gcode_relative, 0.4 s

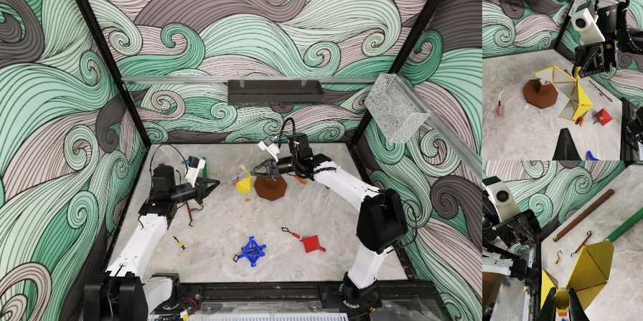R 352 20 247, -4 95 -30, 75 -17 -64, 12. L 305 153 248, 48 -85 -23, -74 -53 42, 0. Camera -135 75 876, 65 -1 -76, -1 -100 1

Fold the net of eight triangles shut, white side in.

T1 G91 G1 X-6.0 Y4.9 Z-6.2 A-7.4 B-12.9 C7.1 S0.0
T2 G91 G1 X2.8 Y-1.8 Z11.6 A1.3 B12.2 C4.1 S0.0
